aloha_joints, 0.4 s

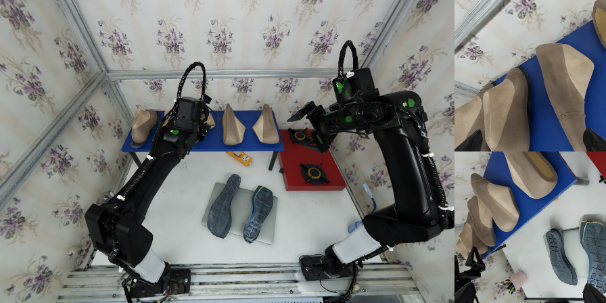R joints 13 95 130 -88 -13 65, 322 -180 393, 52 39 -76, -53 -55 -64, 94. L joints -24 96 97 -31 -25 24, 470 174 338, 89 9 -45, -21 -81 -56, 89. Camera -74 83 789, 64 -6 -76, -8 -100 1
[-0.423, 1.683, 1.701, -0.550, -0.437, 0.423, 0.94, 0.227, 1.659, 2.275, -1.539, -0.235, 1.142, 0.99]

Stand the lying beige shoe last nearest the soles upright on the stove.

[-0.575, 1.762, 1.673, -0.570, -0.697, 0.674, 0.95, 0.227, 1.659, 2.275, -1.539, -0.235, 1.142, 1.00]
